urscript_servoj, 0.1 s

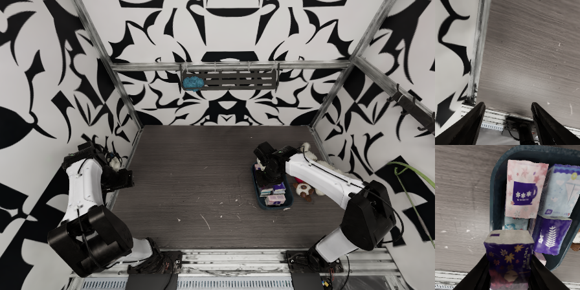R joints 31 96 74 -61 3 22, 285 -145 106, 12 1 -99, 15 -99 1, 41. L joints 33 85 76 -73 3 19, 244 453 163, 14 3 -99, 26 -97 1, 70. Camera -54 65 801, 63 0 -78, 0 -100 0
servoj([0.5483, 1.6805, 1.2928, -1.0641, 0.0505, 0.3797]) # right
rq_move(134) # right
servoj([0.5717, 1.4898, 1.3291, -1.2657, 0.0527, 0.3229]) # left
rq_move(50) # left

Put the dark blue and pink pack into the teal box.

servoj([0.5201, 1.6425, 1.2726, -1.0414, 0.0691, 0.4110]) # right
rq_move(166) # right
rq_move(46) # left
